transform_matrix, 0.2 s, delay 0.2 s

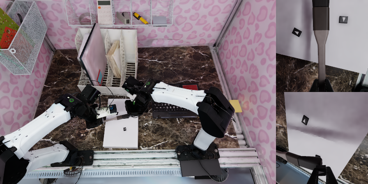R 174 14 110, -11 41 -90, 17 -89 -43, 12. L 149 154 110, 4 -28 -96, -98 -20 2, 10. Camera -137 -27 875, 50 0 -87, -4 -100 -2
right matrix: 0.980 0.171 -0.105 0.174 0.199 -0.889 0.413 0.014 -0.023 -0.425 -0.905 0.110; gripper: 0.012
left matrix: 0.197 -0.980 0.041 0.149 -0.938 -0.201 -0.283 0.154 0.285 0.018 -0.958 0.110; gripper: 0.010

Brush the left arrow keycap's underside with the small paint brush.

right matrix: 0.979 0.176 -0.104 0.175 0.204 -0.888 0.413 0.015 -0.019 -0.425 -0.905 0.111; gripper: 0.007
left matrix: 0.193 -0.980 0.042 0.150 -0.935 -0.197 -0.296 0.151 0.298 0.018 -0.954 0.111; gripper: 0.000
